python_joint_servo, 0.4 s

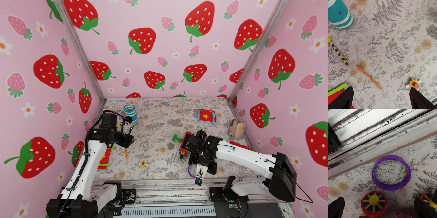R joints 53 76 53 -71 0 -104, 116 -156 92, -4 -4 -100, 42 91 -6, 95. L joints -3 62 60 -59 13 24, 253 257 190, 45 -25 -86, -49 -87 0, 76. Camera -132 66 863, 67 -2 -74, -2 -100 1
right.servo_j([0.918, 1.328, 0.933, -1.238, 0.002, -1.808])
right.gripper.move(0.095)
left.servo_j([-0.050, 1.087, 1.051, -1.037, 0.229, 0.416])
left.gripper.move(0.076)

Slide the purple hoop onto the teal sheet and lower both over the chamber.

right.servo_j([0.928, 1.339, 0.854, -1.070, 0.008, -1.818])
right.gripper.move(0.096)
